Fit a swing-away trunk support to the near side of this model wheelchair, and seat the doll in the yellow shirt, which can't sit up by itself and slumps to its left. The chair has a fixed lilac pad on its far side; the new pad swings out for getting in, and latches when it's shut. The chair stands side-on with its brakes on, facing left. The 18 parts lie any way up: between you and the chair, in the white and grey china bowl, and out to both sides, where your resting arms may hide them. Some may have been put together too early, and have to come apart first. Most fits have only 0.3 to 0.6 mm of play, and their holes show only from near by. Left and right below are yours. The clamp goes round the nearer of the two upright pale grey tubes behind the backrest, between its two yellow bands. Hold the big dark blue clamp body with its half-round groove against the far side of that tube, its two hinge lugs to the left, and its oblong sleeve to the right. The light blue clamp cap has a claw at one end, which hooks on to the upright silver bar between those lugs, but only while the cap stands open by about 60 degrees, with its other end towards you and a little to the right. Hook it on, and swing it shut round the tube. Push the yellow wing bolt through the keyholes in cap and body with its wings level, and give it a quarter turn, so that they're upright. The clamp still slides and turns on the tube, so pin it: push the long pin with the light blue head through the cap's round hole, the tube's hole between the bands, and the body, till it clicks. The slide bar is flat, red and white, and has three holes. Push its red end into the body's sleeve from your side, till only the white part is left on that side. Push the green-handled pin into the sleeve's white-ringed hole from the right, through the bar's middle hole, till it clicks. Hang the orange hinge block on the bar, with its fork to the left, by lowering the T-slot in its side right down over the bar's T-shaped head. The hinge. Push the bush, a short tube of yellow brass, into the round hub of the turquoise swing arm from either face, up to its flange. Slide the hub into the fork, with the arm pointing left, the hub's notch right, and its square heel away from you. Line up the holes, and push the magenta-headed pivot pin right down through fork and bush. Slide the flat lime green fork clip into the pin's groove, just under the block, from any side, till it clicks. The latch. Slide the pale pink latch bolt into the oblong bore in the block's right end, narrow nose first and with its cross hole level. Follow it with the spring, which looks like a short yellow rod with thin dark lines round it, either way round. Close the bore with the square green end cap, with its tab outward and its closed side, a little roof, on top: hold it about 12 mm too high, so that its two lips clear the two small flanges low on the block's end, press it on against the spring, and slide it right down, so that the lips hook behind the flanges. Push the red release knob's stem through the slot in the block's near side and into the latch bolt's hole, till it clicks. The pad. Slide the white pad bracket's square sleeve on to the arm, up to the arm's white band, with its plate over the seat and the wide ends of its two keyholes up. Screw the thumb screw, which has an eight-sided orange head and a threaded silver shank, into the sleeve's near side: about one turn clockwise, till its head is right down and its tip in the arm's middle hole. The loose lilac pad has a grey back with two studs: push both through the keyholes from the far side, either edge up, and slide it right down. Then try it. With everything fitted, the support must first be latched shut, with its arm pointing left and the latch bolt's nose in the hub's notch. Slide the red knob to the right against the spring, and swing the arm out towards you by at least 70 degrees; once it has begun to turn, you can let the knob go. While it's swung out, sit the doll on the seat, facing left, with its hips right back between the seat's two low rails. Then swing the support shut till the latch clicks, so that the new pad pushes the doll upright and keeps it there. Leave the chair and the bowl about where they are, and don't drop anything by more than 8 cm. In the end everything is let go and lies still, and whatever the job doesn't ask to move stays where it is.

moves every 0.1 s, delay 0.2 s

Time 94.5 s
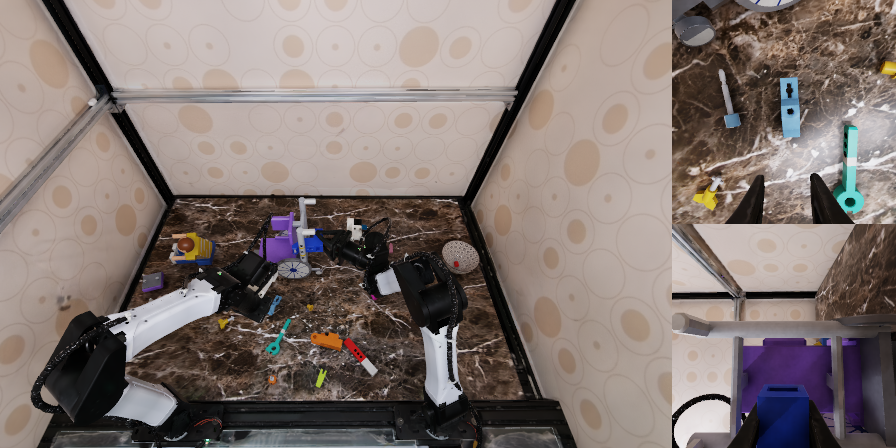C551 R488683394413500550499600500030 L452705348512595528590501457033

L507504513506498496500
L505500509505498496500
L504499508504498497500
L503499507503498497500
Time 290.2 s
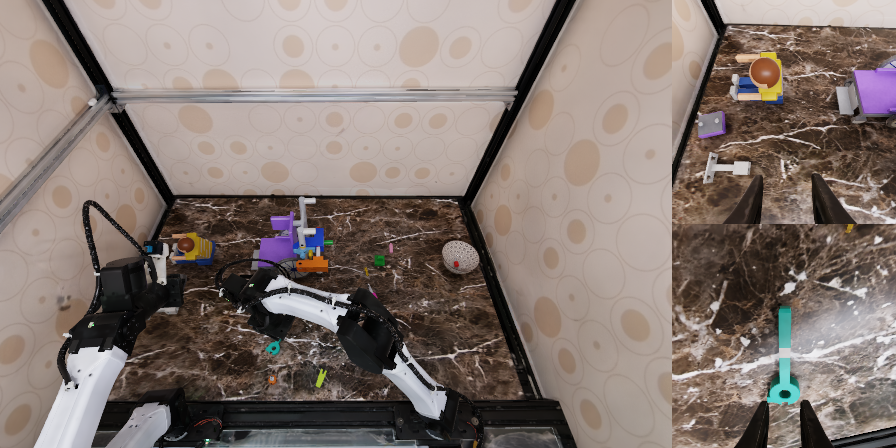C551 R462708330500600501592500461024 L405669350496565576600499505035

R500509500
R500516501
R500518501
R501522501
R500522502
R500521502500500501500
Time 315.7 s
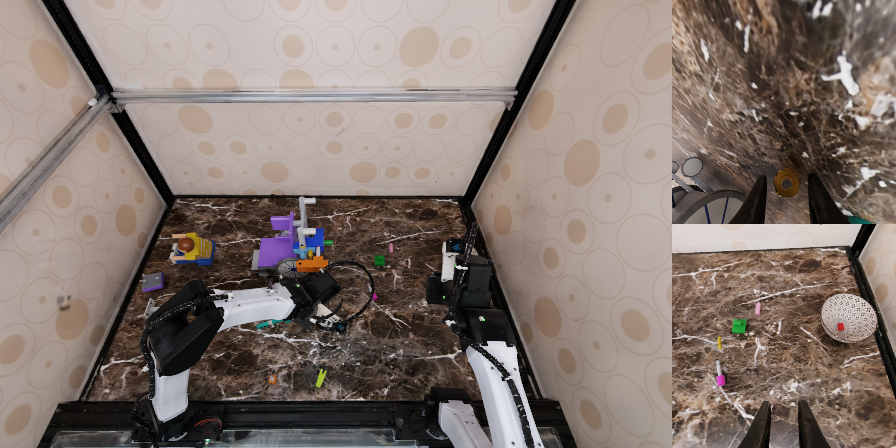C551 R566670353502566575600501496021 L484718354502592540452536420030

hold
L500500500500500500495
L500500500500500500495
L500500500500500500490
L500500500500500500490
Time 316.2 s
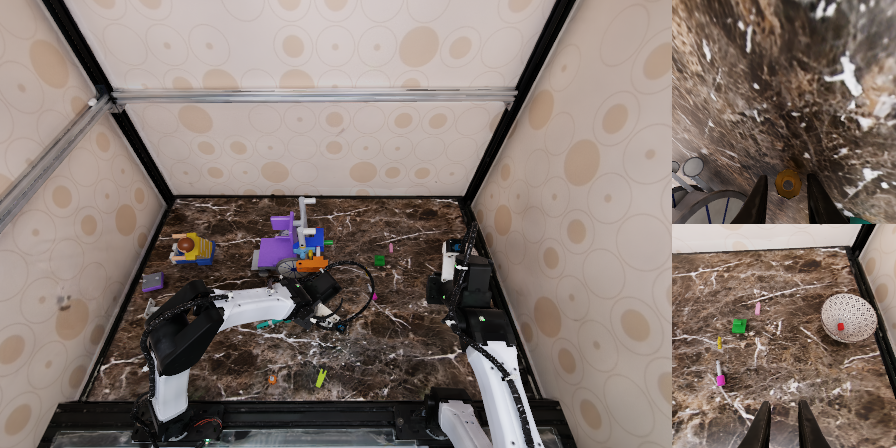C551 R566670353502566575600501496021 L484718354502592540452536420026

L500500500500500500490
L500500500500500500491
L500500500500500500495
L500500500500500500495
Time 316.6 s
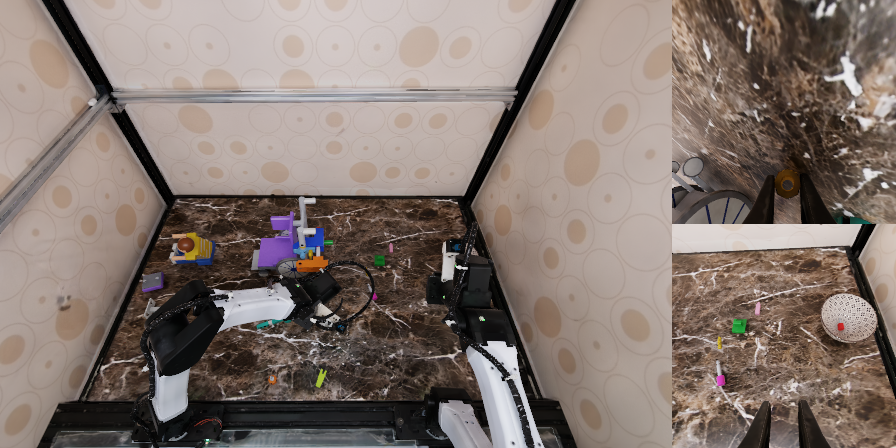C551 R566670353502566575600501496021 L484718354502592540452536420018

L500500500500500500495
L500500500500500500505
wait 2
L500487500499499499500
L499474501499498497500
L495474502495491485500
L494474504492484473500
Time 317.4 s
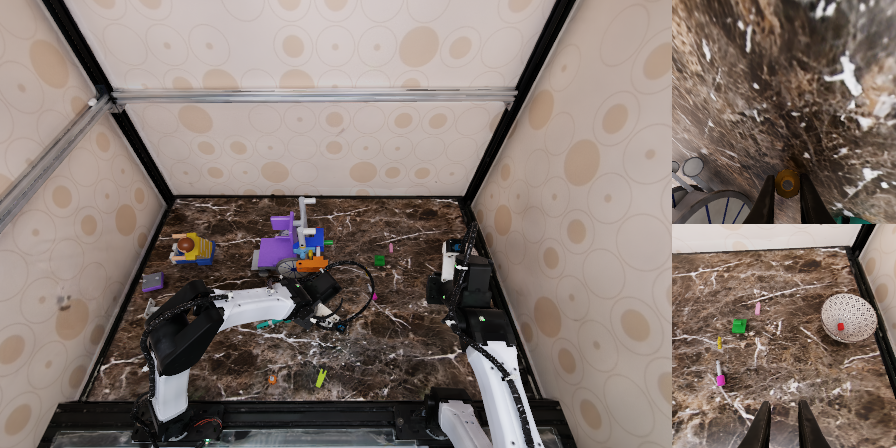C551 R566670353502566575600501496021 L484718354502592539452535420018

L491477503489478460500
L494482500487476453500
L499481496486477447500
L505475496487478443500
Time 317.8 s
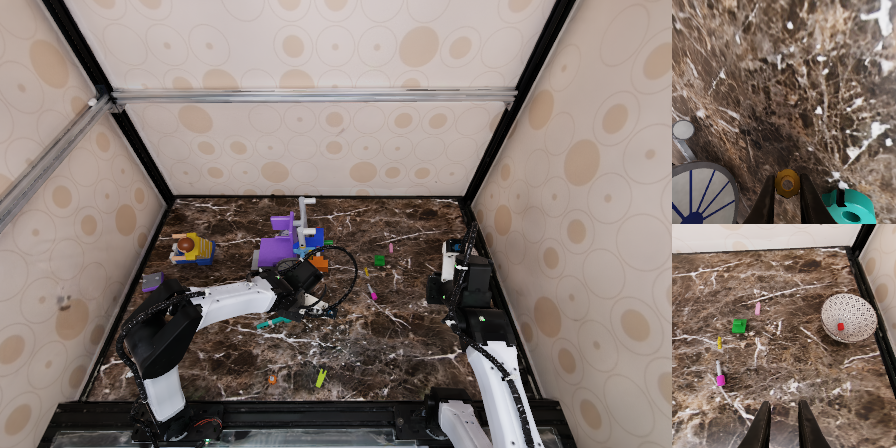C551 R566670353502566575600501496021 L475715355516593533480535409018

L506466494489481441500
L506460492490484440500
L505459487492490444500
L505458484495494447500
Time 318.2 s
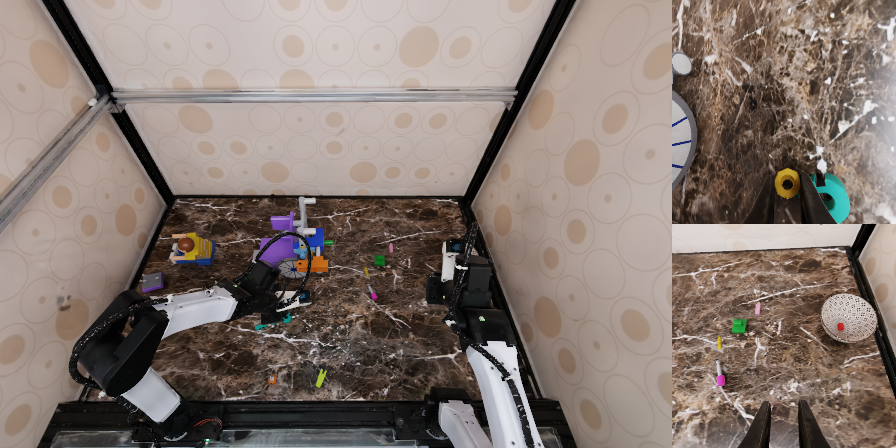C551 R566670353502566575600501496021 L467715352549582530523521405018

L510467488499499459500
L513477492502503469500
L516483500505505479500
L514492502505505485500
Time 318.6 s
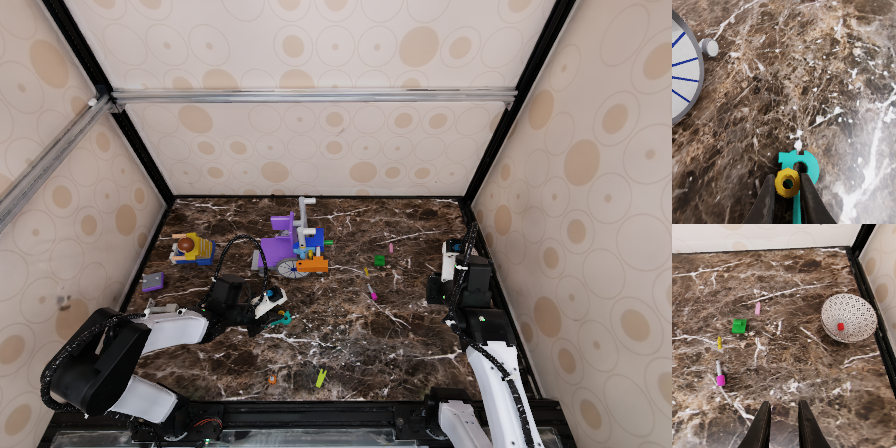C551 R566670353502566575600501496021 L464713346573561531538501408018

L511490502505504490500
L510487502506504492500
L507486501505503494500
L507488500504503495500
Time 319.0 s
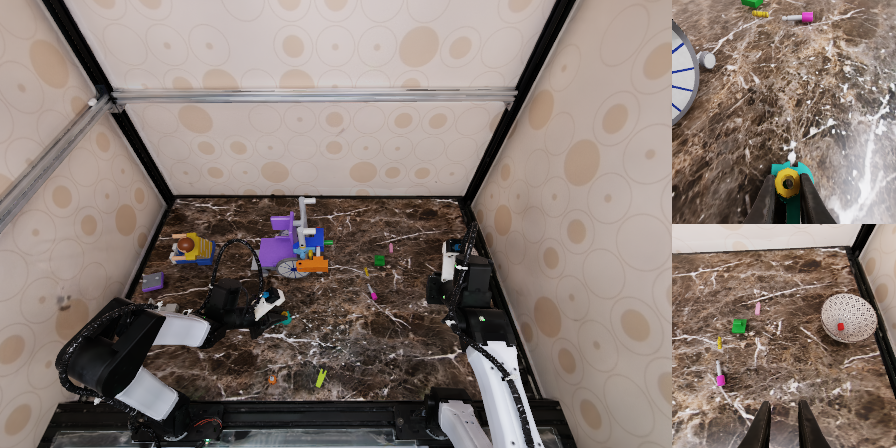C551 R566670353502566575600501496021 L466714347578555531538499407018

L506489499503503495500
L506490499502504496500
L505491499502503496500
L504493499502502497500
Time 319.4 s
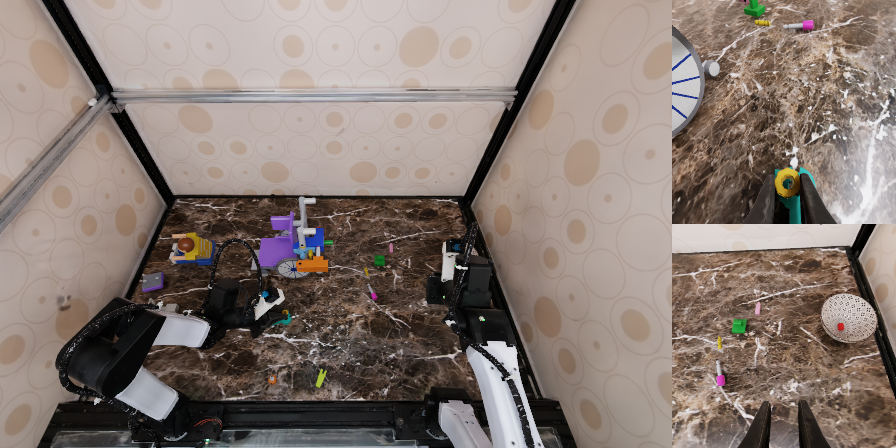C551 R566670353502566575600501496021 L466712347579552531537499407018

L503494500
L501496500
hold
hold
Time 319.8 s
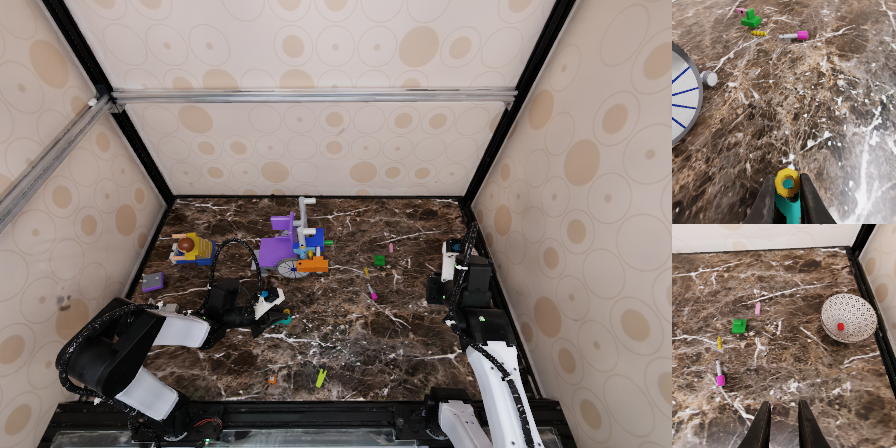C551 R566670353502566575600501496021 L467711347581550530535500406018

hold
hold
hold
hold
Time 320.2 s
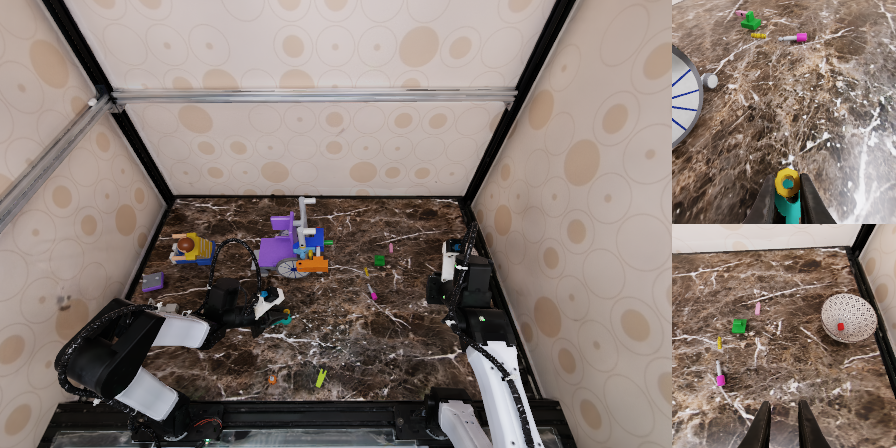C551 R566670353502566575600501496021 L467710347582549531535500406018

hold
R488504498501499506500
R476508496503499512500
R457515491504497521500
R444523487504497529500
R432527489501496538500
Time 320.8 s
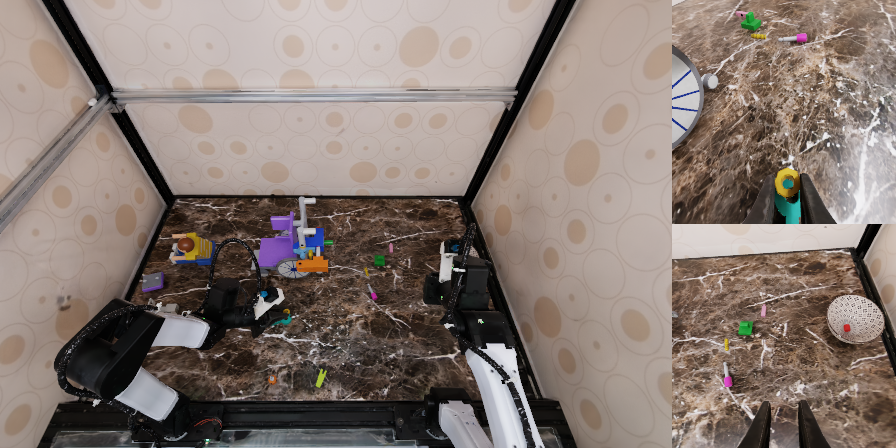C551 R562670352498564577600506498021 L467710347582549531535500406018

R424526494499496544500
R419522500495497546500
R416518504493496546500
R416515505490497544500
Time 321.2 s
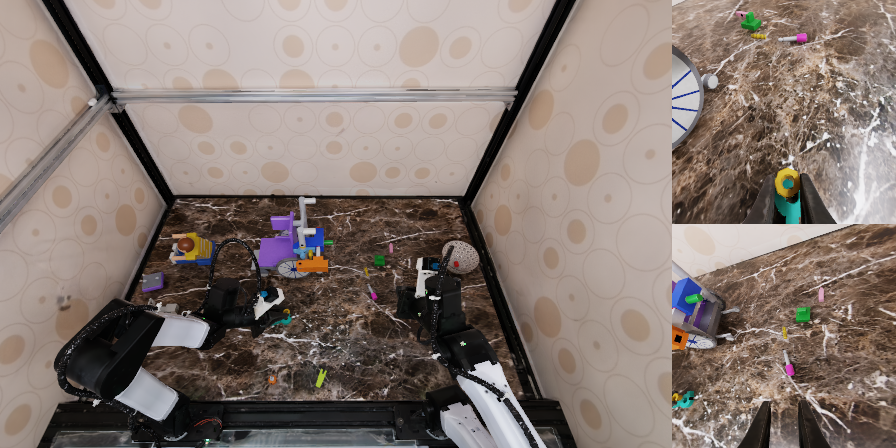C551 R540679348471558576592538506021 L467710347582549531535500406018

R417514503489497542500
R417513498488496539500
R419511494488496538500
R426511490488496535500
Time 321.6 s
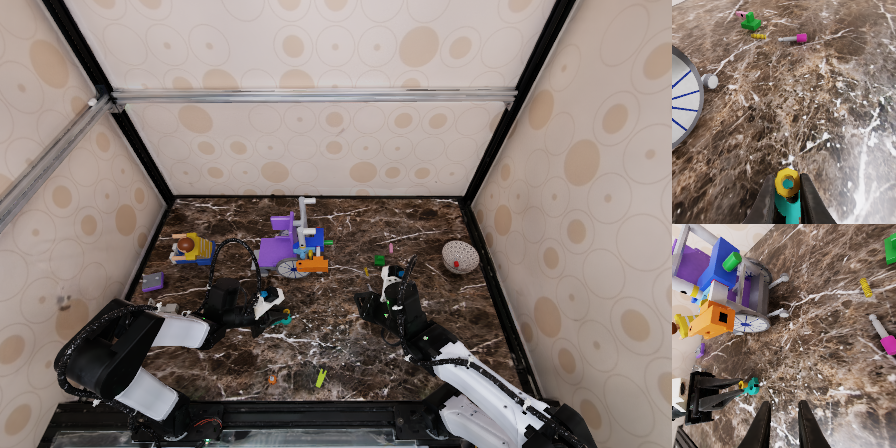C551 R514690347445554564572569503021 L467710347582549531535500406018

R432511486488496532500
R444510482489496528500
R452508480490496525500
R464506480491496521500
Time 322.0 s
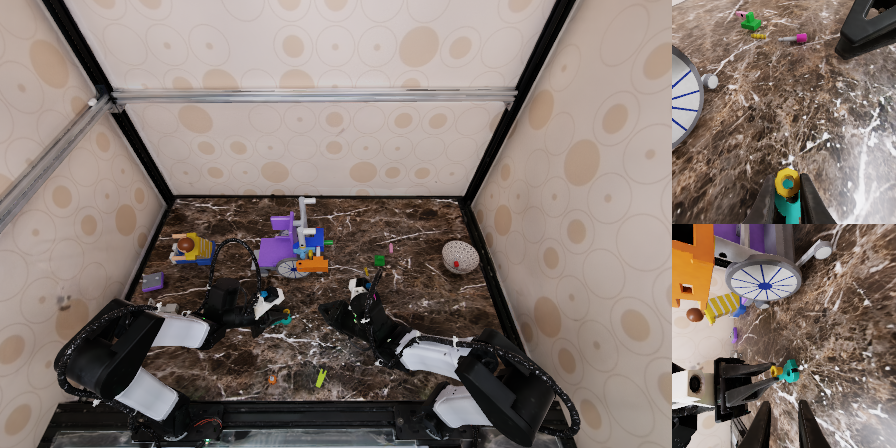C551 R488700342427545551549587493021 L467710347582549531535500406018

R471506480492497518500
R479504482493497514500
R485504483494497511500
R493502488496498507500
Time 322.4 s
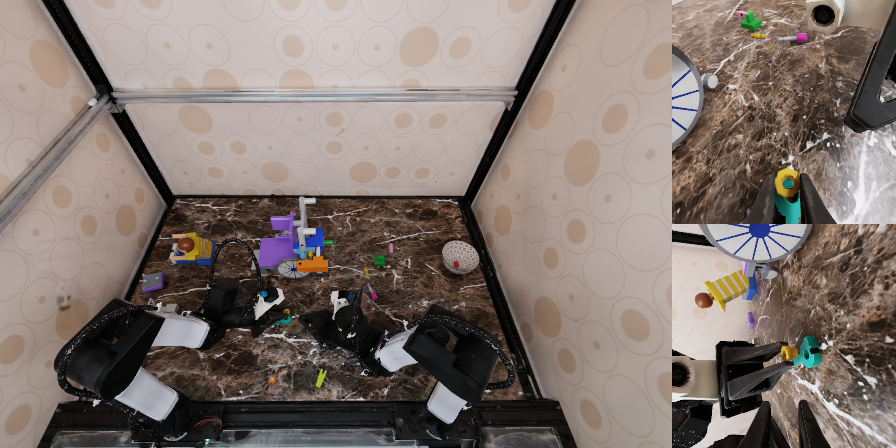C551 R477704337418537544535593487021 L467710347582549530535500406018

R498502492497499504500
R501503493
R503506493
R503507493
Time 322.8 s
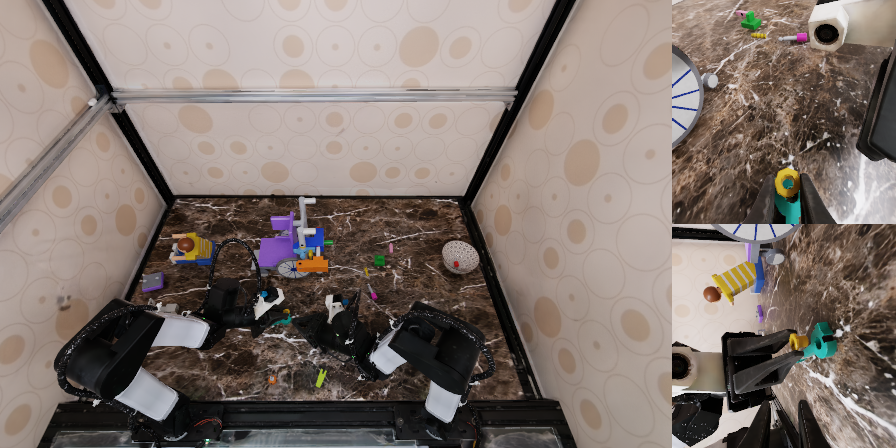C551 R475703336416532543529595485021 L467710347581549531535500406018

R503508493
R503507494
R502506496
R501503498
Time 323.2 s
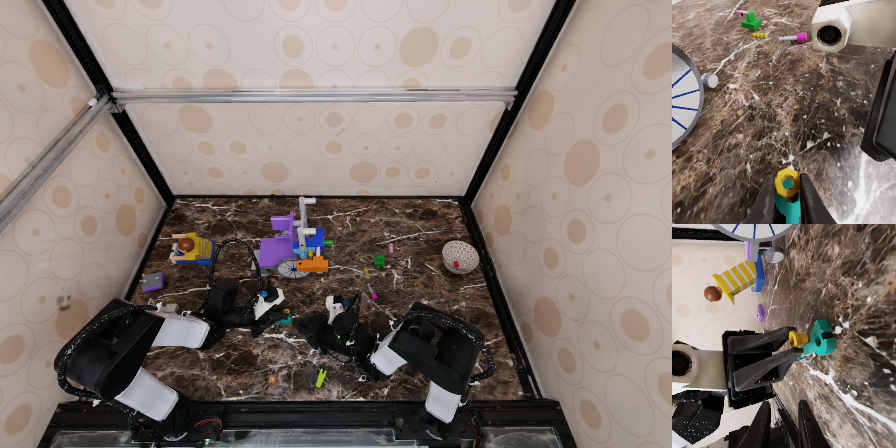C551 R475704335415533542529594484021 L467710347581549531535500406018

R500502499
hold
hold
hold
